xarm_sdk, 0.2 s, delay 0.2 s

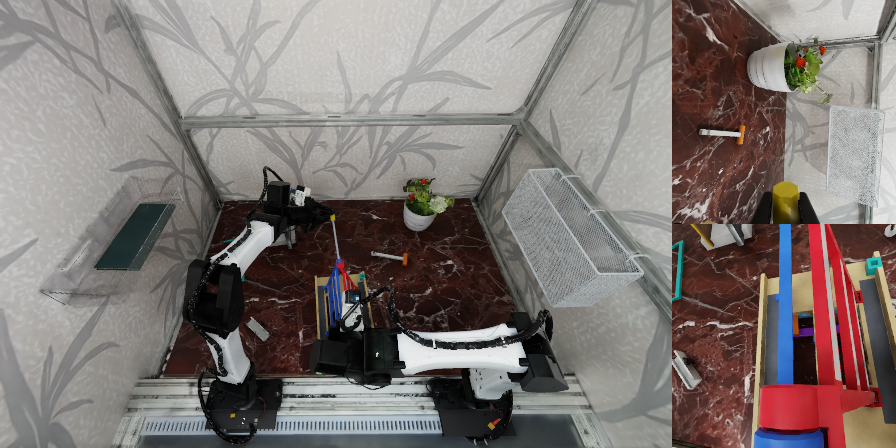R 128 44 188, 68 24 -69, 9 -96 -25, 7. L 458 73 240, 38 -85 -36, 4 -37 93, 13. Camera -119 46 888, 64 1 -77, 0 -100 -1
right.set_servo_cartesian([128.4, 44.0, 187.6, -160.0, -42.7, -8.6])
right.set_gripper_position(66)
left.set_servo_cartesian([458.3, 72.8, 239.8, 111.2, -6.4, 21.4])
left.set_gripper_position(119)

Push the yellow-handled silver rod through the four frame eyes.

right.set_servo_cartesian([130.9, 44.0, 188.0, -159.8, -42.7, -8.9])
right.set_gripper_position(0)
left.set_servo_cartesian([456.0, 73.6, 240.8, 111.1, -6.7, 21.8])
left.set_gripper_position(0)
